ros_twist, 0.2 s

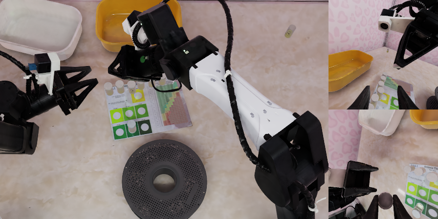R 408 85 178, 18 73 -66, 25 -69 -68, 22. L 406 153 150, 48 -88 3, -86 -46 23, 42. Camera 20 -6 877, 38 -2 -92, -1 -100 2

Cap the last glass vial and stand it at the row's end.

right_twist: {linear: {x: 0.029, y: 0.012, z: 0.009}, angular: {x: 0.04, y: 0.08, z: -0.06}}
right_gripper: {position: 0.000}
left_twist: {linear: {x: -0.011, y: -0.026, z: -0.002}, angular: {x: 0.00, y: 0.01, z: -0.03}}
left_gripper: {position: 0.042}
